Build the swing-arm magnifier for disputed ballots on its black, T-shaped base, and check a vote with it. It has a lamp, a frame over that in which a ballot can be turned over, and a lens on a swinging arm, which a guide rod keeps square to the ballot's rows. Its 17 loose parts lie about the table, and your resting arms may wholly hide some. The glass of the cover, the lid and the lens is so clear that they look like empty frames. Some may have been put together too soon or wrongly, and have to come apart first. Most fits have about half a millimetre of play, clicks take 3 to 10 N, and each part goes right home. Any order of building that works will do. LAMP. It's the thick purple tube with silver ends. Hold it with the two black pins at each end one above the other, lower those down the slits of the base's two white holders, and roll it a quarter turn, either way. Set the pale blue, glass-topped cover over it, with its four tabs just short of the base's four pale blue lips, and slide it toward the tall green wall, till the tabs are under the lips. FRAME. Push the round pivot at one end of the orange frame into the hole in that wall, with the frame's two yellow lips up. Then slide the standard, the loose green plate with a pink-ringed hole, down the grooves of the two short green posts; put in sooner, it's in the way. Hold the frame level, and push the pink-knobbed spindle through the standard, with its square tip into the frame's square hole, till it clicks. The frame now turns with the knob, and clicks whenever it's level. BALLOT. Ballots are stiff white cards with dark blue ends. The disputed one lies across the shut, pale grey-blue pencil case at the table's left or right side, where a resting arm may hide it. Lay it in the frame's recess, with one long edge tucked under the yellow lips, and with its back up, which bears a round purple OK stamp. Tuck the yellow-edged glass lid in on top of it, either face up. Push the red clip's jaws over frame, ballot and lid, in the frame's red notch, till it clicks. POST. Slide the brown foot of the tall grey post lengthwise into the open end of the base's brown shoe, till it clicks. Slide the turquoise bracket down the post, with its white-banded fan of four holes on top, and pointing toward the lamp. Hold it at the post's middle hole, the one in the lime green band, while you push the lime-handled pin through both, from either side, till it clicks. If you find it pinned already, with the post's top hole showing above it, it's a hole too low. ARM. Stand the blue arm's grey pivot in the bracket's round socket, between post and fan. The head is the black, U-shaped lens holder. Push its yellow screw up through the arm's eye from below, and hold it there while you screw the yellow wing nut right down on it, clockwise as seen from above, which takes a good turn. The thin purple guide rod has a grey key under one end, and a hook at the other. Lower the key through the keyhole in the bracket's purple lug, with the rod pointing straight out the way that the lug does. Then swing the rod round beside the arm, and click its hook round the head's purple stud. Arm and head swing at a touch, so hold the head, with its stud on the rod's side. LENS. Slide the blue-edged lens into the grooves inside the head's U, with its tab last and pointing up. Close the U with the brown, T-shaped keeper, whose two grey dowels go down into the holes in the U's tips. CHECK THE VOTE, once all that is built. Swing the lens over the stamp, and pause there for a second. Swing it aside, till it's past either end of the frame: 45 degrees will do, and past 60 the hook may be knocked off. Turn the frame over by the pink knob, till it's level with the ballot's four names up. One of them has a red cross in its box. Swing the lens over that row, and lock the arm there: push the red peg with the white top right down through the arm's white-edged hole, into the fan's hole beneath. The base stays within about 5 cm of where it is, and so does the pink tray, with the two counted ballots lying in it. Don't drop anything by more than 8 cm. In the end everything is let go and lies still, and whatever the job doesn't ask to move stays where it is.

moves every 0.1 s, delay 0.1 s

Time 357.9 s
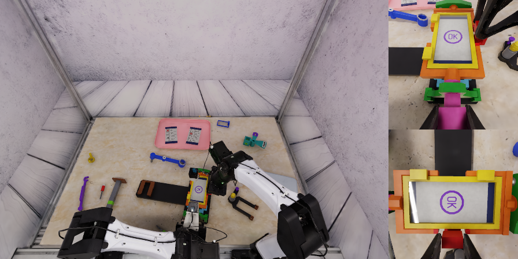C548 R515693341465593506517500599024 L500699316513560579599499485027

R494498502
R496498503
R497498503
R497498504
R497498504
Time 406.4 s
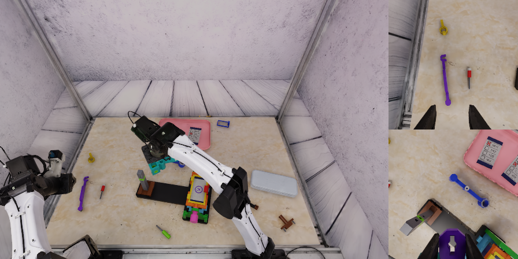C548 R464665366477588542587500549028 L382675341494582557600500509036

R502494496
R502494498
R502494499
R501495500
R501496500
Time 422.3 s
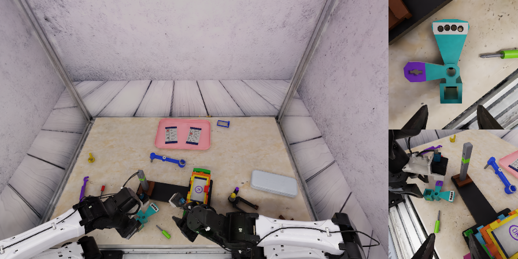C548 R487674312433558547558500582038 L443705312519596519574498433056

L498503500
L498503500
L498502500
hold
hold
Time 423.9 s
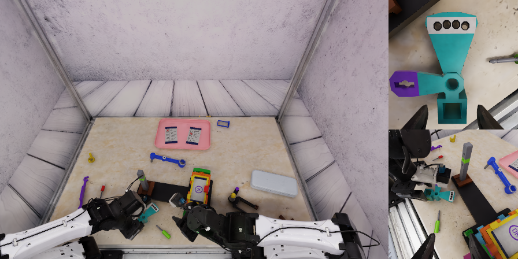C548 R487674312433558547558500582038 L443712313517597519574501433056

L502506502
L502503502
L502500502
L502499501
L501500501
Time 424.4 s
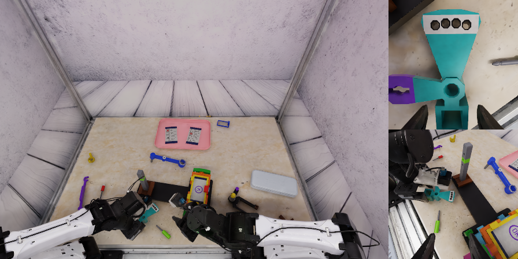C548 R487674312433558547558500582038 L443714313517597519574501433056

L500500500499500500460
L500500500499500500460
L500500500499500500463
L500500500500500500470
L500500500500500500470
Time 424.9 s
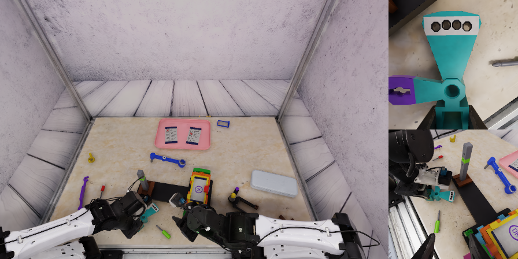C548 R487674312433558547558500582038 L444714314517597519574500433032

L500500500500500500470
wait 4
L499492499
L498484497
L498479497499500500490
L500474499
L500470499499502501490
L498468499498504503490
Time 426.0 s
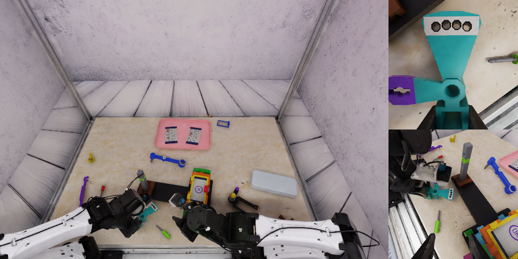C548 R487674312433558547558500582038 L443710313517597519574500433032

L499459503496511504490
L500454507495517506490
L501447512494522506490
L501443512494525505490
L499441513494527504490
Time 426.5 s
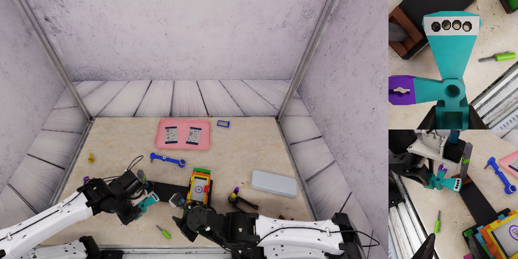C548 R487674312433558547558500582038 L445692320515598515565501424032

L497441512493529503490
L496446512493530502490
L496451512494531500490
L497461512495531499490
L499468512496531497490
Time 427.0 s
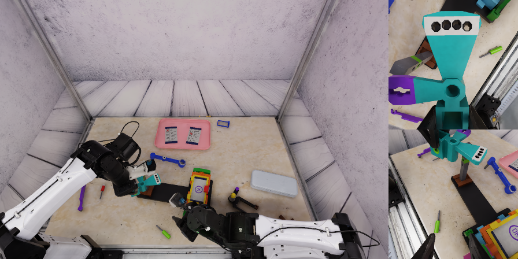C548 R487674312433558547558500582038 L446670332517598508541501409032

L501478515497531496490
L503485518498531494490
L505493521500530493490
L506498523501528493490
L507499514501522493490
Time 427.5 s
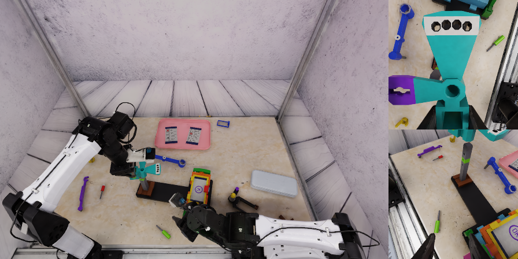C548 R487674312433558547558500582038 L445664345521598503511501401032

L506500513501519493490
L506499511501517493490
L506499514502515493490
L506499512501513494490
L506501505500509494490
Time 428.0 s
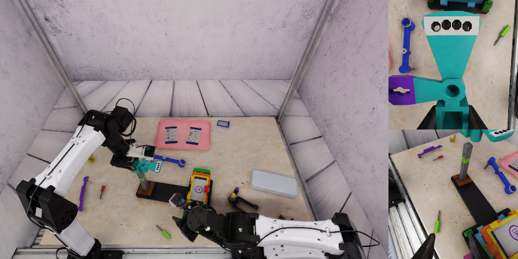C548 R487674312433558547558500582038 L445666352525597499491502400032

L506502501500506495490
L506503497499504496490
L505506496498503496490
L505506496498502496490
L504506496498501496490
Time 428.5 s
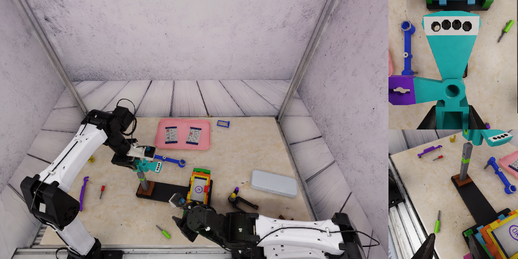C548 R487674312433558547558500582038 L445669354526597499485503401032

L504503496498501496490
L505499495499501496490
L505496495499501496490
L505496494499501496490
L505496494498501496490
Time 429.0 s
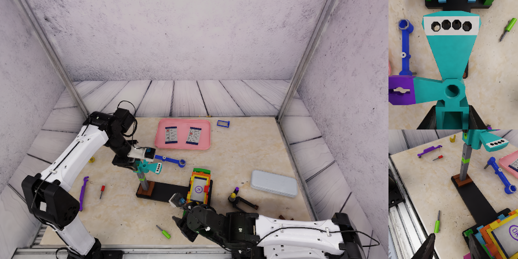C548 R487674312433558547558500582038 L444671355526597498485502401032

L505495493498501496490
L504495494499501497490
L503496494
L501497495
L500497495
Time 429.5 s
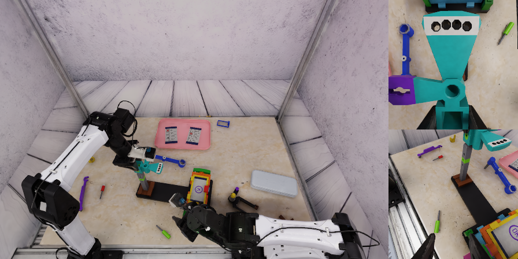C548 R487674312433558547558500582038 L446671354529596497484502401032

L500498496
L500499497
hold
hold
hold
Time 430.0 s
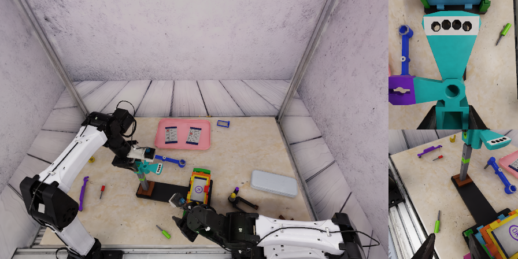C548 R487674312433558547558500582038 L446670353529596497484502401032

hold
L500502500500500500508
L500504500
L500505500499500500500
L500504501
L501502502
L501502502
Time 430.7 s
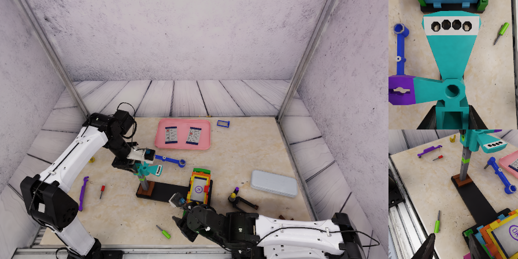C548 R487674312433558547558500582038 L445672352528596495484499401032

L502500503
L502499504
L502499504
L501499504
L501499504
L501499503
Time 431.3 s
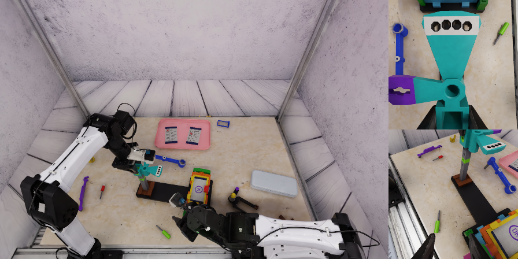C548 R487674312433558547558500582038 L445672352528596495484500401032

L501499502
hold
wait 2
L500501500
L500502500
L500504500
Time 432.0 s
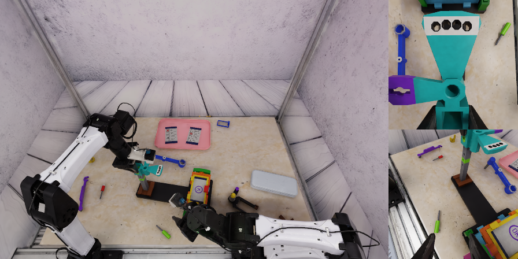C548 R487674312433558547558500582038 L446672353529596496484501401032

L500505500
L500507500
L500507500
L500506500
L500503499
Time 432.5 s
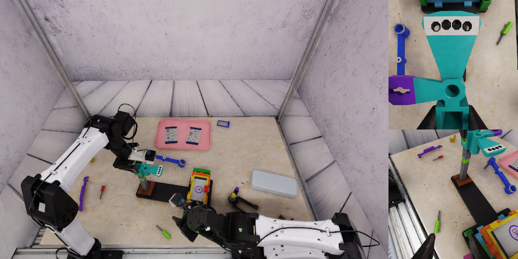C548 R487674312433558547558500582038 L446674353529596496484501401032

hold
hold
hold
hold
hold
hold
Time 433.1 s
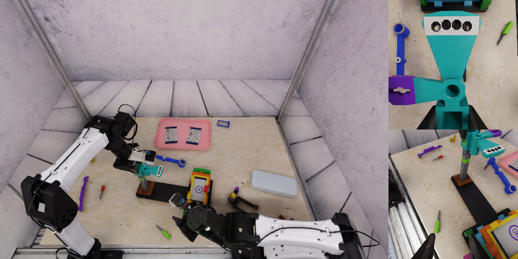C548 R487674312433558547558500582038 L446674353529596496484501401032

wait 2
L500503501
L500505502501500500500
L500508502
L500509502
L501509503
L501509503
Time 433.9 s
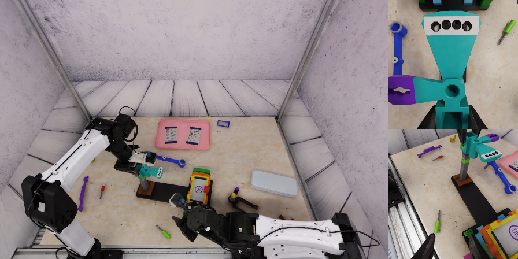C548 R487674312433558547558500582038 L446677353529596496483501401032

L500509502
L500510502
L500506502
L500505502
L500506501
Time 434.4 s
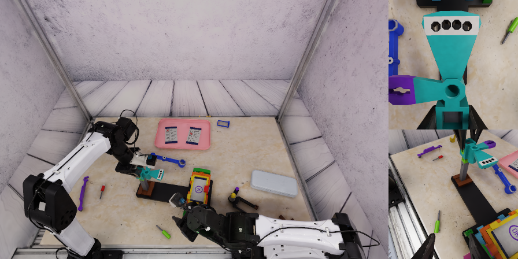C548 R487674312433558547558500582038 L445681353529596496483501401032

L500506501
L500506501500500500500
L500507501
L500507500
L500505500
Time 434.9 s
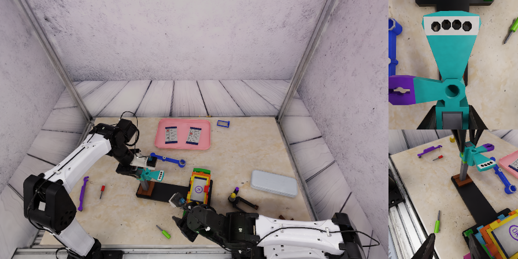C548 R487674312433558547558500582038 L445683353529596496483501401032

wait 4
L500501501
L500503501
L500504500
L500505500
L500505500
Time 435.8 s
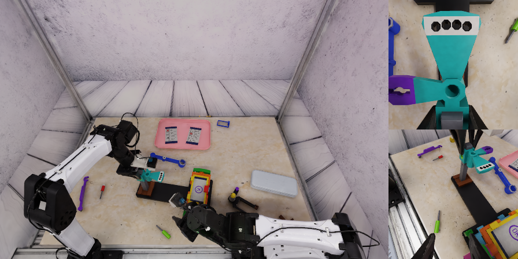C548 R487674312433558547558500582038 L445685353529596496483501401032

L500504500
L500504500
L501504500500499500500
L500504500
L500504500
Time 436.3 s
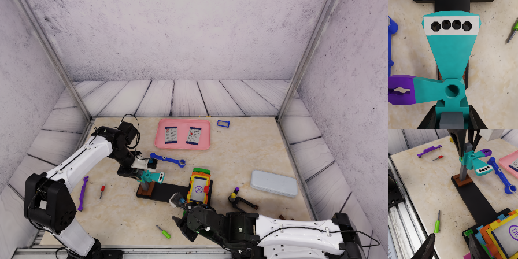C548 R487674312433558547558500582038 L445687353529596496483501401032

hold
hold
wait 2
L500501500
L500502500
L500503500
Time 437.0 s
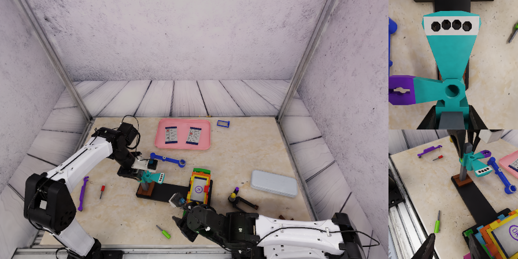C548 R487674312433558547558500582038 L445687353529596496483501401032

L500503500
L500502500
hold
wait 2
R497510497495499493500
R494519493489499487500
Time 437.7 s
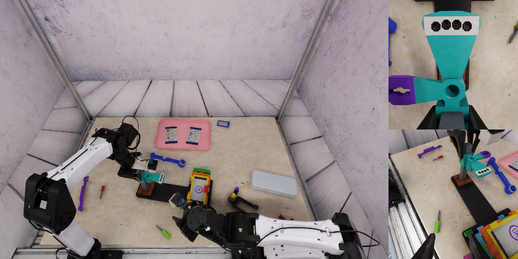C548 R487675312433558547557500582038 L445688353529596496484501401032

R492525491485499481500
R494528489482500478500
R496529489481501476500
R497532489480502475500
R498537488480503475500
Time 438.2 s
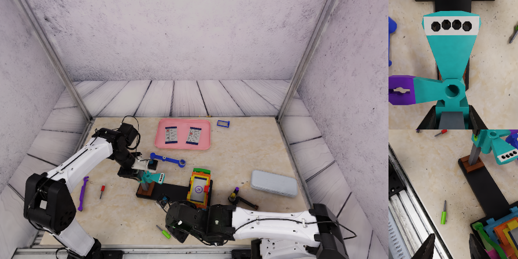C548 R480681309447577535556501583038 L445688353529596496484501401032

R500542487481503476500
R500546488482504476500
R500546489483504478500
R503534492487504483500
R505529493489504486500
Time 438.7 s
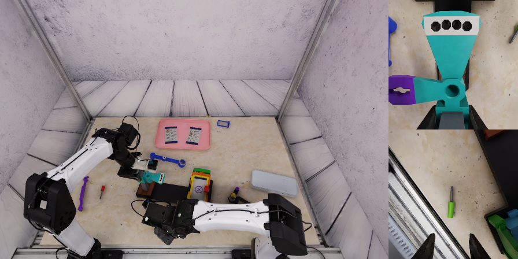C548 R475696306471594518558502581038 L445688353529596496484501401032

R506525494491504487500
R505525495492504488500
R507525495493504488500
R509520496494503489500
R509516497495503491500
